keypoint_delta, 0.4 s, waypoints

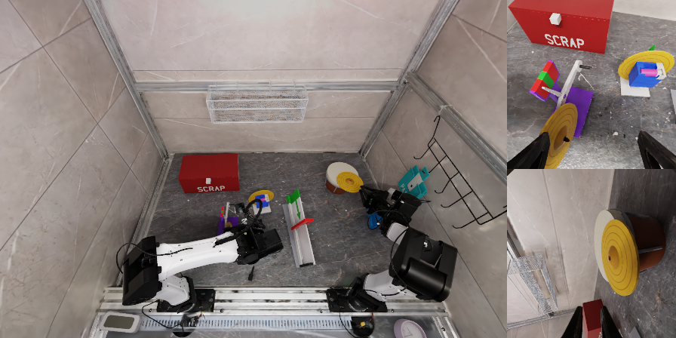R 462 738 496, -28 25 93, 7 97 -24, 18. L -46 727 332, -20 62 76, 97 -1 26, 87. Camera 901, 0 77 64, 100 0 0

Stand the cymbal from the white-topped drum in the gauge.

R517574498497429502497487512 L500500500504500501496500499
